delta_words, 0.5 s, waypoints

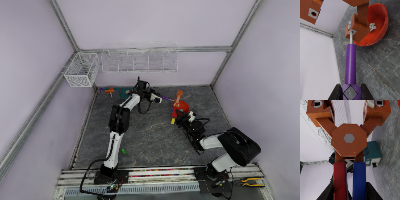R 182 713 457, -51 -2 86, -15 99 -6, 41. L 80 740 628, 88 42 21, -25 80 -55, 27. Camera 873, 0 78 63, 100 0 0

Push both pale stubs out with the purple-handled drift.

R left 1 down 1 tipaway 0 close 41 L right 26 down 3 near 6 tipaway 1 close 15
